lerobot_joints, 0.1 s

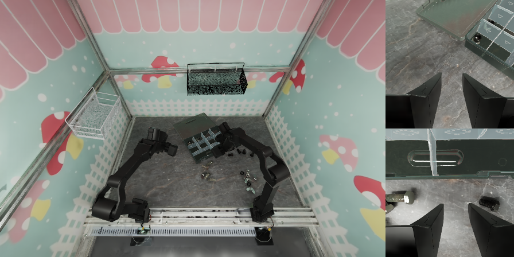R joints 23 104 78 -53 0 -5, 343 -159 85, 16 8 -98, 47 -88 1, 28. L joints -13 78 54 -25 8 8, 355 195 156, 61 -29 -74, -42 -91 1, 23. Camera -128 38 895, 64 0 -77, -1 -100 0
{"right_j1.pos": 23.1, "right_j2.pos": 104.2, "right_j3.pos": 77.7, "right_j4.pos": -53.3, "right_j5.pos": -0.4, "right_j6.pos": -4.9, "right_grip.pos": 33, "left_j1.pos": -13.5, "left_j2.pos": 77.7, "left_j3.pos": 54.2, "left_j4.pos": -24.7, "left_j5.pos": 7.6, "left_j6.pos": 7.8, "left_grip.pos": 27}

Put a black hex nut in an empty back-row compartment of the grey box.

{"right_j1.pos": 18.5, "right_j2.pos": 96.3, "right_j3.pos": 66.3, "right_j4.pos": -53.6, "right_j5.pos": -0.6, "right_j6.pos": -9.6, "right_grip.pos": 34, "left_j1.pos": -13.5, "left_j2.pos": 77.7, "left_j3.pos": 54.2, "left_j4.pos": -24.7, "left_j5.pos": 7.6, "left_j6.pos": 7.8, "left_grip.pos": 28}
